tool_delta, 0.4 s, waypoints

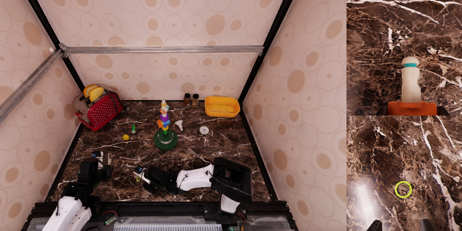R -135 831 265, -64 72 28, 40 1 91, 39. L -341 825 320, 4 76 65, 98 -15 12, 45. Camera 878, 1 77 64, 100 -1 0

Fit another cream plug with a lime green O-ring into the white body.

R507501506499502500501 L500499500500499499489
